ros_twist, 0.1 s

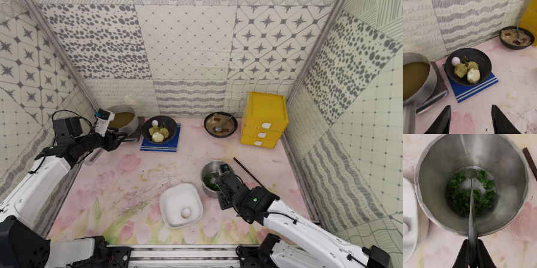R 201 -161 121, 48 14 -87, 28 -96 0, 11. L 405 274 252, 75 -45 -48, -51 -86 2, 50. Camera -46 -58 800, 63 -1 -78, 0 -100 1

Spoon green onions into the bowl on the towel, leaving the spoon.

right_twist: {linear: {x: -0.043, y: -0.014, z: 0.128}, angular: {x: -0.02, y: -0.02, z: -0.01}}
right_gripper: {position: 0.007}
left_twist: {linear: {x: 0.000, y: 0.000, z: 0.000}, angular: {x: 0.00, y: 0.00, z: 0.00}}
left_gripper: {position: 0.050}
